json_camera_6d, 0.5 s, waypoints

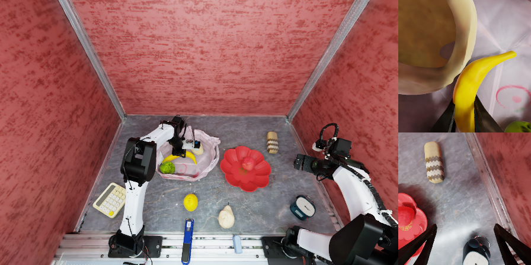R 488 155 725, 16 21 97, 94 27 -21, 96. L -87 123 908, 25 61 75, -1 77 -63, 25. Camera 798, 1 -63 -77
{"right": {"position": [0.488, 0.155, 0.725], "rotation": [0.306, -0.940, 0.151, 0.939, 0.272, -0.211], "gripper": 0.096}, "left": {"position": [-0.087, 0.123, 0.908], "rotation": [0.968, -0.154, -0.201, -0.008, 0.774, -0.633], "gripper": 0.025}}

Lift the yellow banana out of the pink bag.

{"right": {"position": [0.483, 0.142, 0.709], "rotation": [0.308, -0.939, 0.151, 0.938, 0.274, -0.213], "gripper": 0.066}, "left": {"position": [-0.081, 0.101, 0.878], "rotation": [0.968, -0.150, -0.199, -0.011, 0.772, -0.635], "gripper": 0.020}}
